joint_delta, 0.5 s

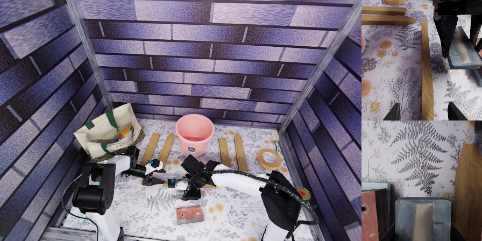R joints 51 102 70 -39 -16 -39, 211 26 70, -2 41 -91, 100 3 -1, 51. L joints -4 103 55 -39 65 86, 285 134 84, -3 -90 -43, -100 3 1, 54. Camera -115 51 885, 70 -1 -71, -1 -100 1

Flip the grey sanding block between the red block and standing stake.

R501518467567501501481 L500500500500505500499
